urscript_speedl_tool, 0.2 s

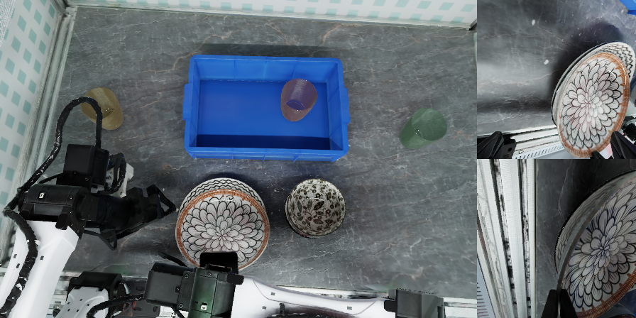R -24 740 -9, 2 99 16, -2 -16 99, 3. L -166 729 100, 46 88 5, 84 -45 31, 92. Camera 846, 1 96 29, 100 -1 0

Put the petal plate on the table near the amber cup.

speedl(in_tool([0.000, 0.000, 0.000, 0.00, 0.00, 0.00]), a=5) # right
rq_move(255) # right
speedl(in_tool([-0.034, 0.002, 0.007, -0.06, -0.07, -0.04]), a=5) # left
rq_move(0) # left
